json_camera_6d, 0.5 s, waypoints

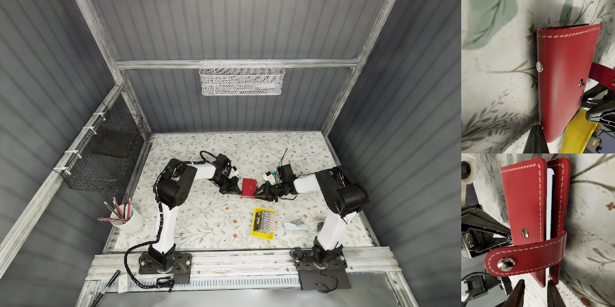R 130 207 928, -80 33 50, 59 60 54, 19. L 43 198 954, 69 57 44, 70 -37 -62, 0. Camera 876, -1 -64 -77
{"right": {"position": [0.130, 0.207, 0.928], "rotation": [0.120, -0.728, 0.675, 0.589, 0.599, 0.542], "gripper": 0.019}, "left": {"position": [0.043, 0.198, 0.954], "rotation": [0.187, -0.735, 0.652, 0.697, -0.369, -0.616], "gripper": 0.000}}

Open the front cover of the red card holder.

{"right": {"position": [0.127, 0.194, 0.926], "rotation": [0.128, -0.749, 0.650, 0.588, 0.585, 0.559], "gripper": 0.019}, "left": {"position": [0.043, 0.199, 0.954], "rotation": [0.187, -0.734, 0.652, 0.696, -0.369, -0.615], "gripper": 0.000}}
